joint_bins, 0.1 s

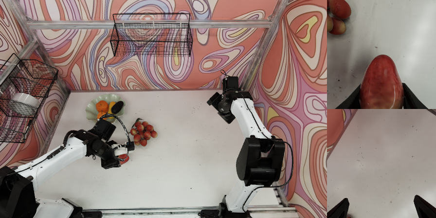R joints -2 100 88 -49 0 45, 437 -325 179, 48 -2 -88, -65 -68 -34, 95. L joints -26 80 53 -49 11 49, 232 154 91, 11 -27 -96, -97 -25 -4, 54. Camera -114 -57 883, 63 0 -78, -1 -100 -1

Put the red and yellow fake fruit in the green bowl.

128 128 128 128 128 128 253 139 133 143 126 124 118 38
